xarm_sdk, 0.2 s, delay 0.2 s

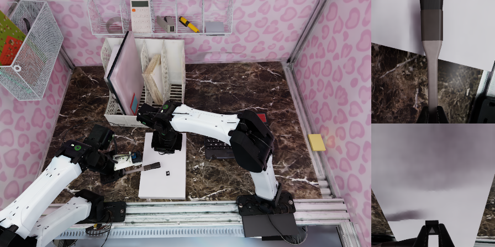R 192 48 99, -6 13 -99, -11 -99 -13, 12. L 121 205 91, 4 -29 -95, -98 -19 2, 10. Camera -137 -27 875, 50 0 -87, -4 -100 -2
right.set_servo_cartesian([192.4, 47.6, 99.2, -172.8, 4.1, -5.9])
right.set_gripper_position(107)
left.set_servo_cartesian([121.3, 204.7, 91.4, 179.0, -17.3, -78.5])
left.set_gripper_position(89)

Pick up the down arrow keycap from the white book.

right.set_servo_cartesian([179.7, 25.9, 130.9, -157.4, 1.1, 8.5])
right.set_gripper_position(53)
left.set_servo_cartesian([139.7, 170.6, 91.9, 179.0, -17.2, -78.3])
left.set_gripper_position(0)
